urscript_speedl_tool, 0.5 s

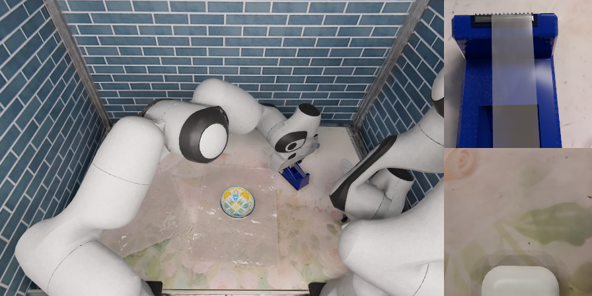R 446 842 371, -11 99 -11, -46 5 89, 62. L 270 805 610, 0 100 0, -85 0 -53, 76. Camera 863, 0 76 66, 100 0 0

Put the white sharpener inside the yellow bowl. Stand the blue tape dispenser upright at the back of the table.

speedl(in_tool([0.000, 0.001, 0.002, 0.00, 0.01, 0.00]), a=5) # right
rq_move(141) # right
speedl(in_tool([0.000, -0.001, 0.002, 0.00, 0.01, -0.01]), a=5) # left
rq_move(66) # left
